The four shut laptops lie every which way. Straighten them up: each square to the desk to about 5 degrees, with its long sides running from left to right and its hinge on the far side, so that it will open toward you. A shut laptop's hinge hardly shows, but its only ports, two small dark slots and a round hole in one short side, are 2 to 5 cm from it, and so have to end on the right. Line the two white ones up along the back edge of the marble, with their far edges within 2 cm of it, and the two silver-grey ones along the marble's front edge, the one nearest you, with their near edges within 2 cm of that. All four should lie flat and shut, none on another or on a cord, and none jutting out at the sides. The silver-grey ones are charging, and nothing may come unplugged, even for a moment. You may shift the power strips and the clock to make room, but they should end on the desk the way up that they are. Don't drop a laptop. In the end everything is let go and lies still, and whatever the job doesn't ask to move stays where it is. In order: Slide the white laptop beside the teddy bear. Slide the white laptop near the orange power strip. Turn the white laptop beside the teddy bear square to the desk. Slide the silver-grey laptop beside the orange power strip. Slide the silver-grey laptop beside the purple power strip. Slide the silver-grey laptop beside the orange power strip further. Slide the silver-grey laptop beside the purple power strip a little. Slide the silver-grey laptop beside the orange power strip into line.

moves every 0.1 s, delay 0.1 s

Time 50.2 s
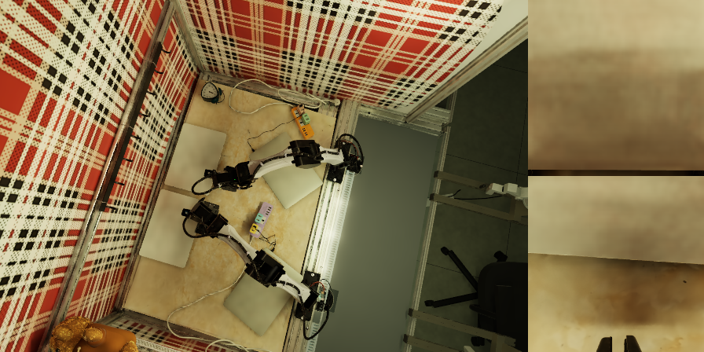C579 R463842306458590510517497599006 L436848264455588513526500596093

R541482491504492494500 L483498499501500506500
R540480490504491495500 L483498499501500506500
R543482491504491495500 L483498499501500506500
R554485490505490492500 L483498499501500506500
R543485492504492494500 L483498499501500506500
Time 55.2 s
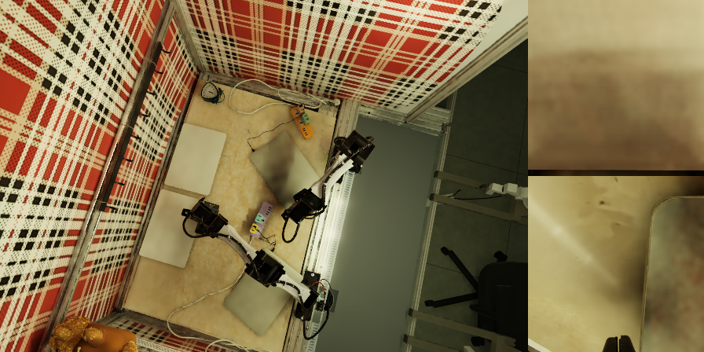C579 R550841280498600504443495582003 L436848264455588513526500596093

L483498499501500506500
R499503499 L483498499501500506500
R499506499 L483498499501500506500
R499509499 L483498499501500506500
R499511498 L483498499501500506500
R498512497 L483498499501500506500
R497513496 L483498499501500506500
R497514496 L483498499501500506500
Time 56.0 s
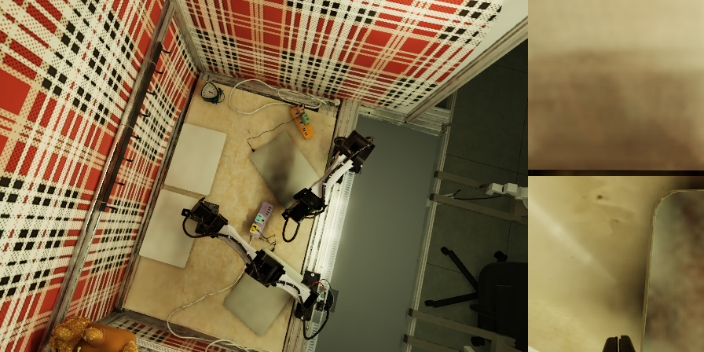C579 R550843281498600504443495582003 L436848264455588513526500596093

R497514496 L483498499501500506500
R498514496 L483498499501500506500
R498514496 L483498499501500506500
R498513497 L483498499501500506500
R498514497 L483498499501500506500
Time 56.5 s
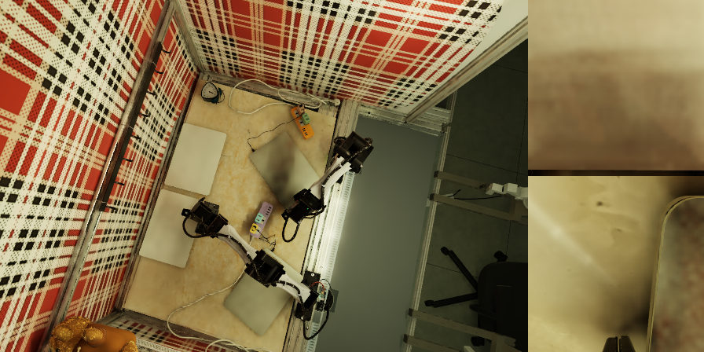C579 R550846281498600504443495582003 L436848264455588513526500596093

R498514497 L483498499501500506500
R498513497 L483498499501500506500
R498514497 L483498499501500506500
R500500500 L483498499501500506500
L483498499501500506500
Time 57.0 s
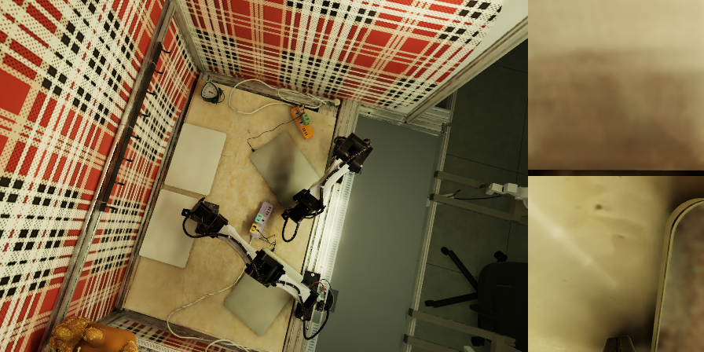C579 R550848281498600504443495582003 L436848264455588513526500596093

L483498499501500506500
L483498499501500506500
R499498500 L483498499501500506500
R499495500 L483498499501500506500
R497495503 L483498499501500506500
R495495505 L483498499501500506500
R493495505 L483498499501500506500
R495496503 L483498499501500506500
R497497501 L483498499501500506500
R499498500 L483498499501500506500
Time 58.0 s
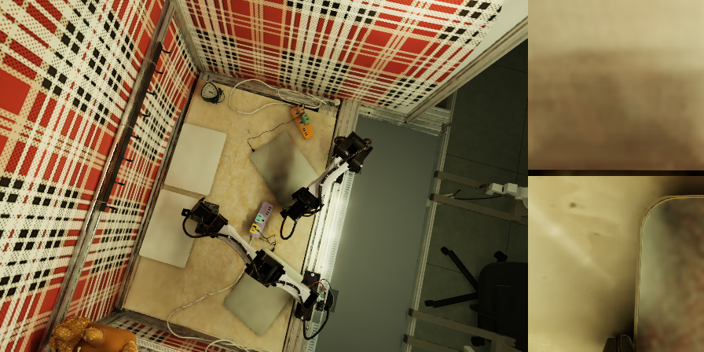C579 R549847283498600504443495582003 L436848264455588513526500596093

R499498499 L483498499501500506500
R499498499 L483498499501500506500
R499498499 L483498499501500506500
L483498499501500506500
L483498499501500506500
R494501504 L492495499500499505500
R488504508 L501491499498499503500
R488504512503501503500 L505477498499499503500
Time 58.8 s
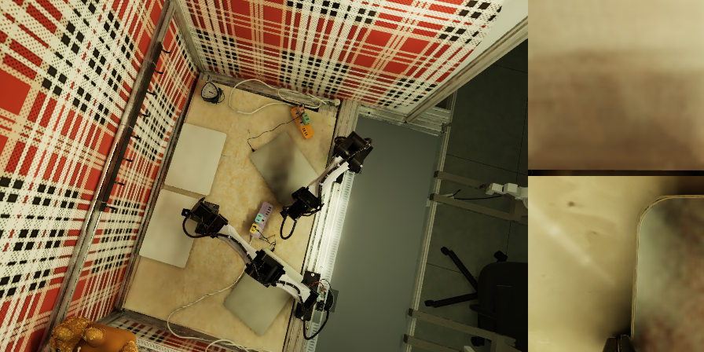C579 R549847283500600503443498582003 L436848264455588513526500596093

R488504517508501506500 L506463494498498503500
R486504521511502508500 L512462480498500501460
R484504524512503509500 L517461466497501500460
R482504528514503509500 L520465454497502499460
R482504528514503509500 L514475463497502499460
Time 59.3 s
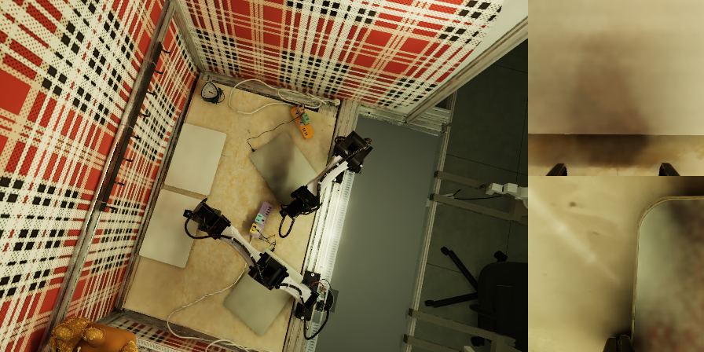C579 R549847283501600502443499582003 L442841260455589511527502596045

R479503530514504509500 L512484461497503497461
R476503533514504509500 L516489459497504496481
R474503535514505509500 L524490453496506494500
R477503532514504509500 L516485464498505497500
R479503531513504508500 L514481466499505498500
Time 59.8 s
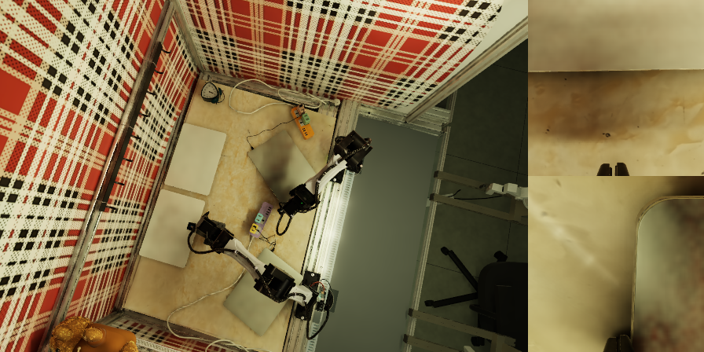C579 R546847285500600502445498583002 L446840245460591508528503596003

R479503531513504508500 L518485463498506497500
R477503533513504507500 L525490455497506495500
R479503531513504507500 L518489464497505497500
R480503530513504507500 L518489465498505497500
R480503530513504507500 L521490463498506496500
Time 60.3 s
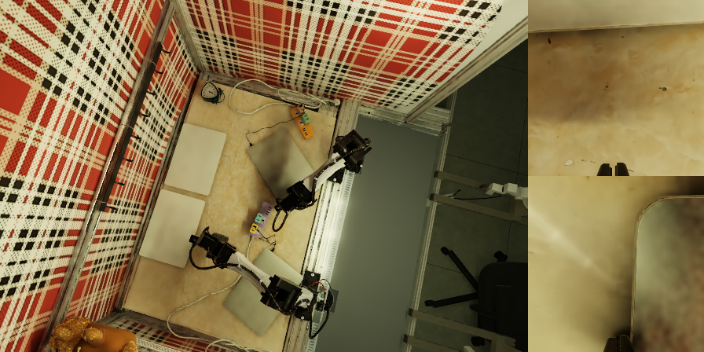C579 R543847288499600502447497585002 L450837234463592508531504595003

R478503531513504506500 L527493455497507494500
R479503530513504507500 L520491464497505496500
R480503530513504506500 L521491465497506496500
R480503530513504506500 L524494464497507495500
R478503531512505506500 L530496456497507493500
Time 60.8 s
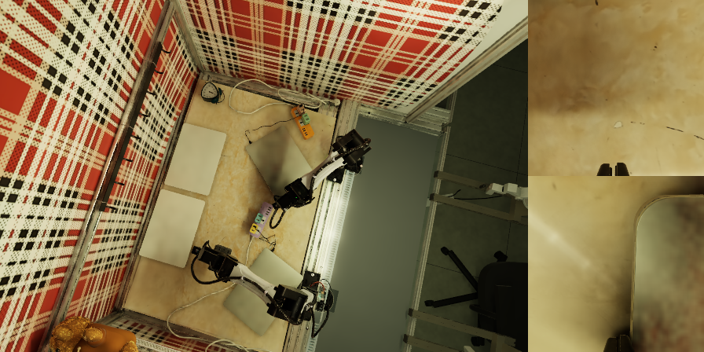C579 R541847290499600502448497586002 L456837222467594508536505593003

R480504529513504506500 L524495463498505495500
R480504529513504506500 L524495464498505495500
R480504529513504506500 L527496465498507494500
R477504532513505506500 L532498458497507493500
R479504530513505505500 L526497466498506494500
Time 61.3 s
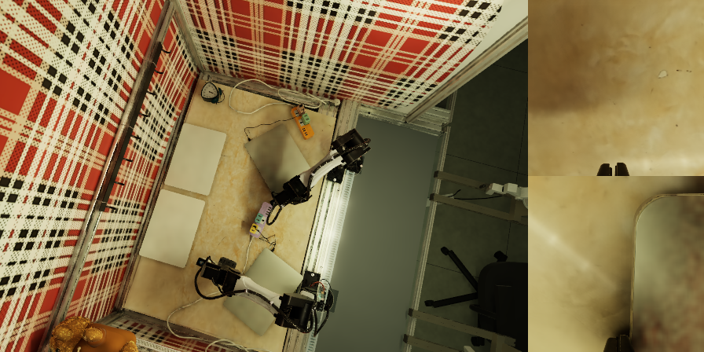C579 R538847293498600502451497587002 L462836207472596506538506592003

R479504529513504505500 L527497466498506494500
R480504529512504505500 L528498466498508493500
R479504530512505505500 L534500460498508492500
R480504529512504505500 L529499468499506494500
R483504526513503505500 L530499470499507494500
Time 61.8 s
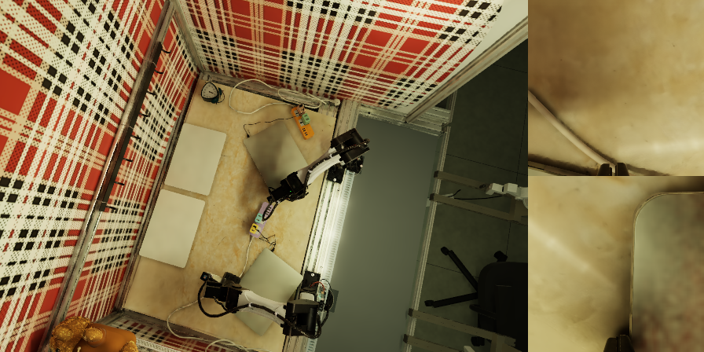C579 R536847296498600502453497588002 L467836192476597504541507591003

R485505523513503505500 L530500469499508493500
R486505522513503505500 L534501463499508492500
R485505522513503505500 L529500470499506493500
R485505523513503505500 L531500473500508493500
R486505522513503505500 L531501472500509493500
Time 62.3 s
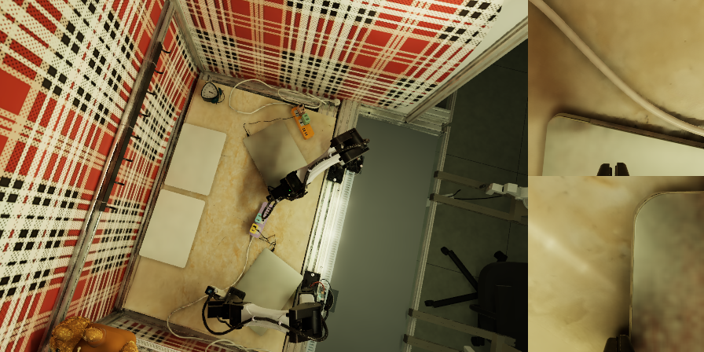C579 R535847296498600502453497588002 L472837180481598502545507589003

R485505522512503505500 L535502465500509492500
R486505523512503505500 L531501473500507493500
R486505522512503505500 L531501476501508493500
R486505522513503505500 L532501475501508493500
R486505522512503505500 L535502468501508492500
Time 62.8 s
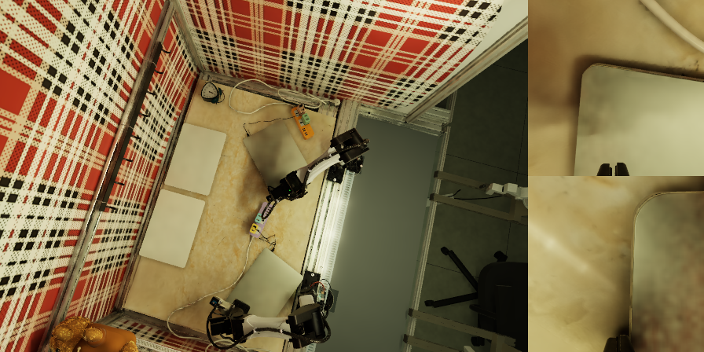C579 R535847296498600502453497588002 L478838167486599501549506587003

R485505522512503505500 L531501476501506493500
R485505522512503505500 L531502478501508493500
R486505522513503505500 L532504476501509492500
R486505522513503505500 L534505471501508491500
R485505523512503505500 L531505478502507491500
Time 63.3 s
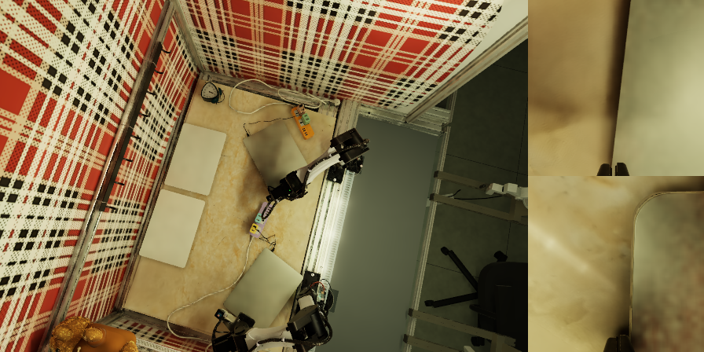C579 R535847296498600502453497588002 L484839153489599499552507585003

R485505522512503505500 L528506484502507491500
R486505522513503505500 L524504487502507492500
R486505522513503505500 L522502486502506493500
R485505522512503505500 L521501487502505494500
R485505522512503505500 L519501491502505494500
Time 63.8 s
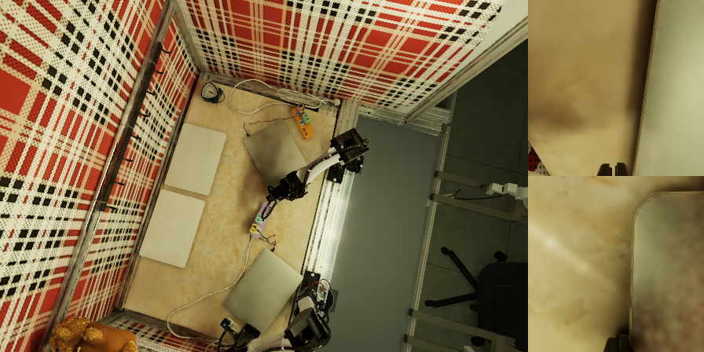C579 R535847296498600502453497588002 L489841145494600499556505583003

R485505522512503505500 L518501494503504494500
R485505522512503505500 L517501496503504494500
R486505522512503505500 L517501496503503495500
R486505522513503505500 L517500497503503495500
R485505522512503505500 L517500497503503495500
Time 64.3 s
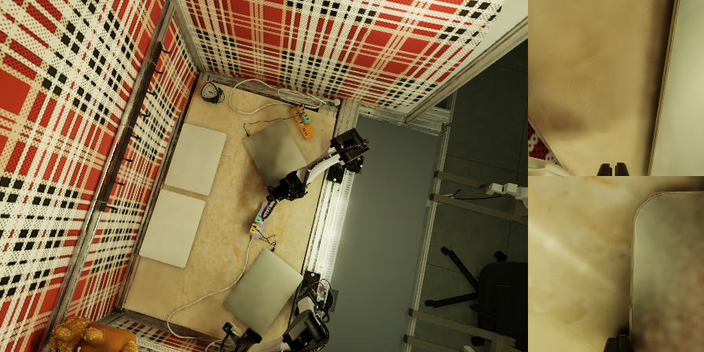C579 R535847296498600502453497588002 L491841141495600498558504581003

R485505522512503505500 L515500500503502495500
R485505522512503505500 L514500502503502495500
R486505522512503505500 L514500504504502495500
R485505522512503505500 L513499505504501496500
R485505522512503505500 L514499505504501496500
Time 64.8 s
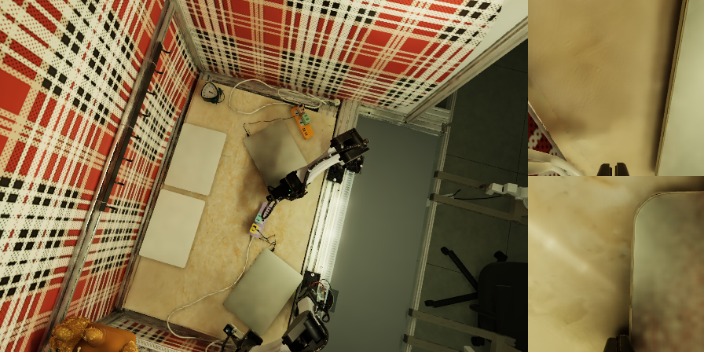C579 R535847296498600502453497588002 L491841139496600498559504580003

R485505522513503505500 L514499506504501496500
R486505522512503505500 L512499506503501496500
R485505522512503505500 L508499505502501498500
R486505523512503505500 L504499504
R485505522512503505500 L502499502
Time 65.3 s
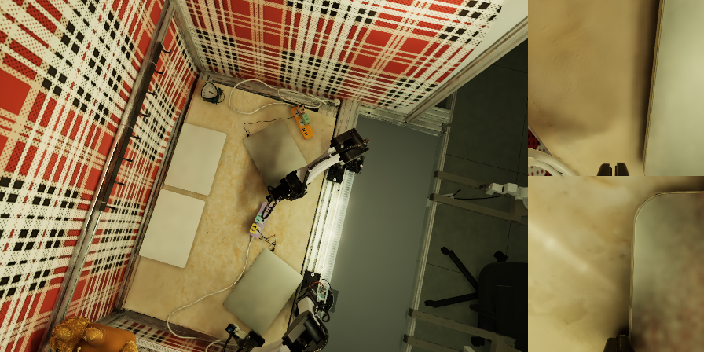C579 R535847296498600502453497588002 L494841140500600500560500580003

R486505522512503505500 L501499502
R485505522512503505500
R486505523513503505500
R486505523512503505500
R486505522512503505500
R486505522512503505500
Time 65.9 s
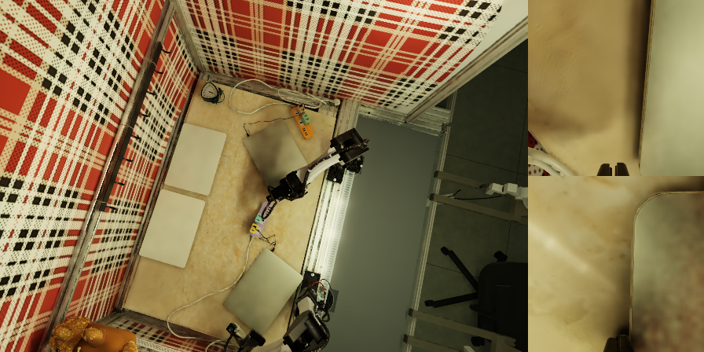C579 R535847296498600502453497588002 L495841141500600501560500580003

R486505523512503505500
R485505522512503505500
R486505522512503505500
R485505522512503505500 L499503499
R486505522512503505500 L499506499
R486505522512503505500 L499509499
R486505522512503505500 L499510499
R485505522512503505500 L498511498
R486505523513503505500 L498512498
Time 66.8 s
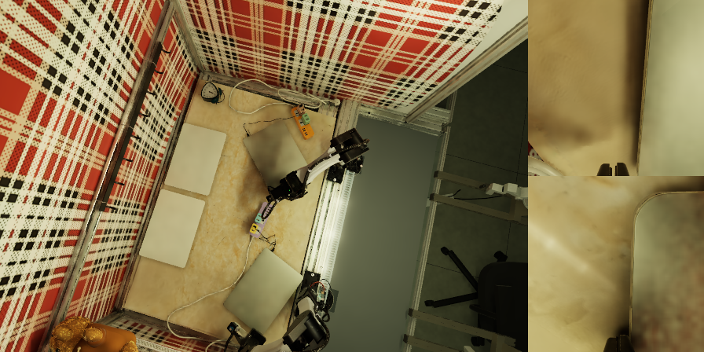C579 R535847296498600502453497588002 L495843141499600500560500580003

R486505522512503505500 L498513498
R486505522512503505500 L499513499
R486505522512503505500 L500514499
R486505523512503505500 L500516500
R485505522512503505500 L500516500501499497500
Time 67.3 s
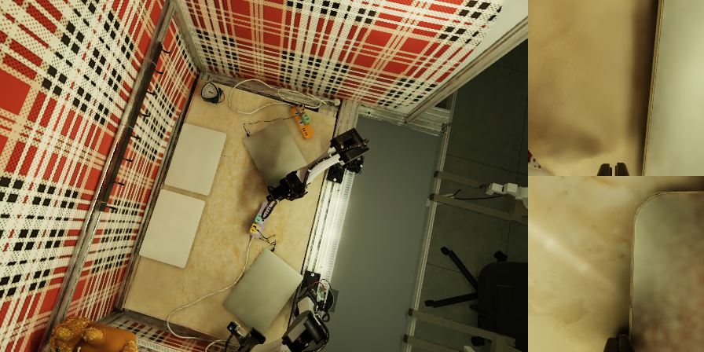C579 R535847296498600502453497588002 L494845141498600499560502580003

R486505522512503505500 L500516500501499497500
R486505522512503505500 L500516499
R485505522512503505500 L501515500
R485505522512503505500 L501515500
R486505523512503505500 L501516500
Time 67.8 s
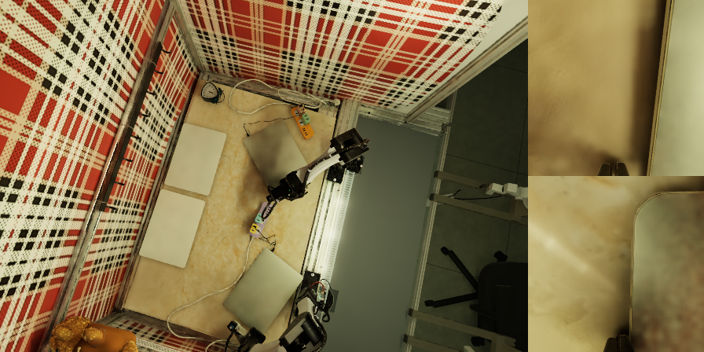C579 R535847296498600502453497588002 L495848141498600500560501580003

R486505522512503505500 L500515500
R486505522512503505500 L500500500500500500500
R485505522512503505500 L500500500
R485505522512503505500
R485505522512503505500
R486505522512503505500 L499498499
R486505522512503505500 L499495500
R486505523512503505500 L501495502
R486505522512503505500 L503495505
R486505522513503505500 L504496506
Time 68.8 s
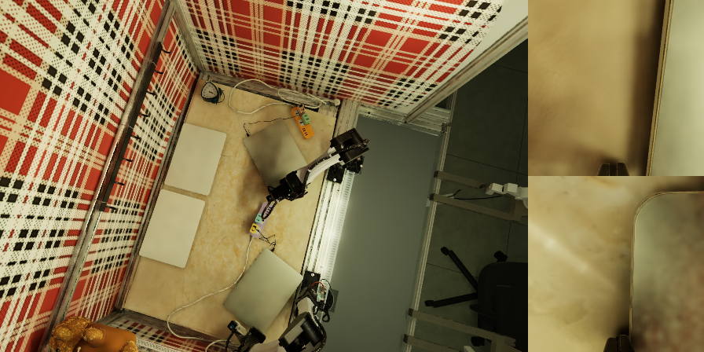C579 R535847296498600502453497588002 L495848141498600500560502580003

R485505522512503505500 L504498507
R485505522512503505500 L503500506
R486505522512503505500 L502501504
R486505522512503505500 L502501503
R485505522512503505500 L501500503
R486505523512503505500 L501500502
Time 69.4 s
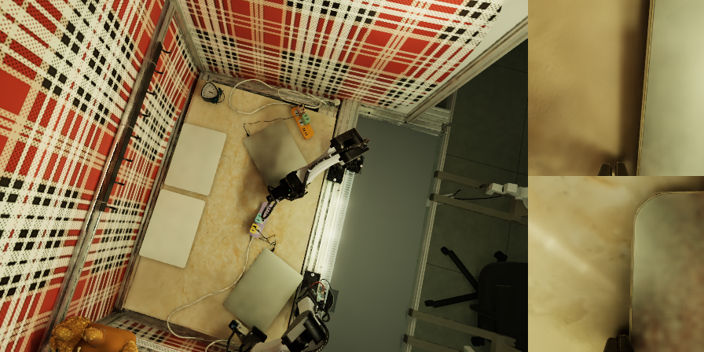C579 R535847296498600502453497588002 L496848141498600500560502580003

R485505522512503505500
R486505522512503505500
R486505522512503505500
R486505523512503505500
R485505522512503505500
R486505522512503505500
R492499510507502503500 L502503502
R500492498502500500500 L504506504500500498500
R500492497 L504506503
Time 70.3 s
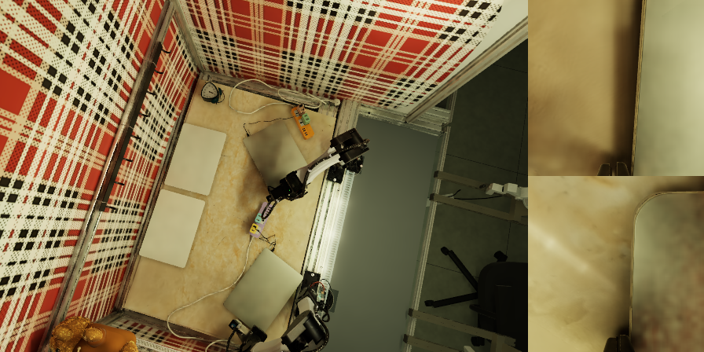C579 R535846296498600503453497588002 L497848143499600500560500580002

R501479495 L504504505
R502467492 L508503508
R505467500500510502500 L517505515504500494500
R510475510499518502500 L526506521510500488500
R517488520500525500500 L534508528513499484500
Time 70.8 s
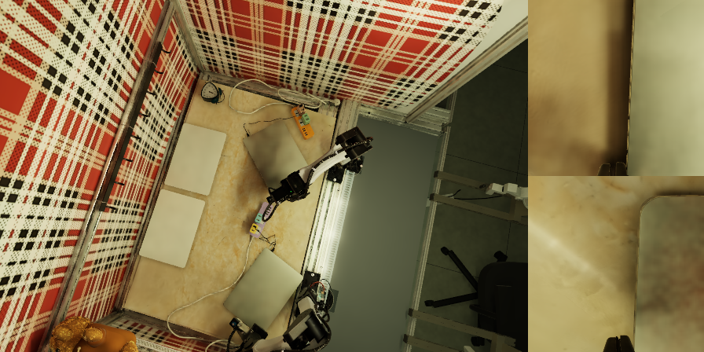C579 R536837294497600502455497589002 L496848143497600498560504580002

R520496523500529499500 L542508534516499482500
R521501523500530498500 L546508537516497482500
R519501522499531499500 L550508540516495482500
R518502521499531499500 L554508542516494482500
R517503520498531500500 L557509544516493482500
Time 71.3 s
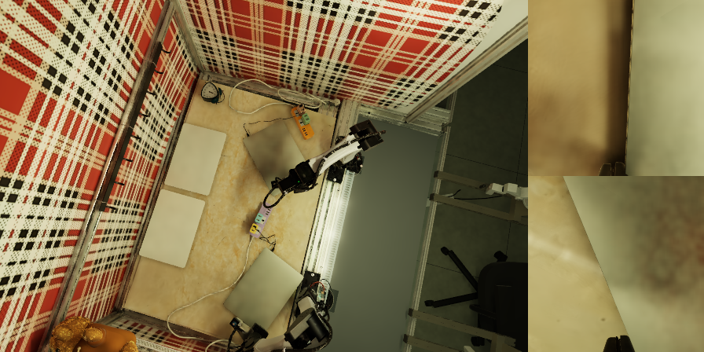C579 R543834304496600501489498599002 L497848144495600497558505581001

R517504519498531499500 L559509545518492480505
R517505519498531499500 L560510547520492479505
R517505519498531499500 L560509547521491478505
R513505513499522499500 L557510547522493478505
R508504506500514498500 L555511546522495478500
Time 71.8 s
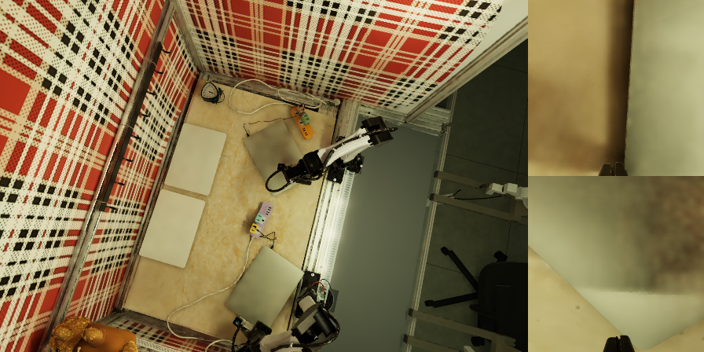C579 R549834311495600500523501597002 L500847146493600496553507585001

R508505508499516499500 L558511548523494477500
R507506507500513498500 L558511548523495477500
R506505506500510499500 L557511548523496477500
R502503501500505499500 L556511548523497477500
R501503500500504499500 L555511548523497477500
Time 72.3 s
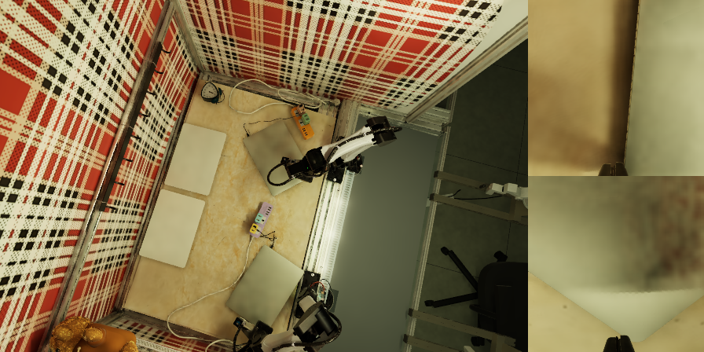C579 R551835313495600500534502594002 L501847146493600496551507586001

R501504500500503499500 L555511548523497477500
R501504500500503499500 L555511548523497477500
R501503500 L555511547523498477500
R500502500 L556512547523498477500
L555511547523498477500
